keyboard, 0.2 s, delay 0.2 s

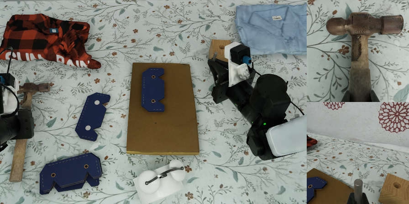R 155 582 425, -47 13 88, 88 0 47, 7. L -320 665 310, -4 82 58, 100 0 7, 23. Camera 696, 1 88 48, 100 -1 0

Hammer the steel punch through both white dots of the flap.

R> x7 L> a1 f5 w2 i1 x23
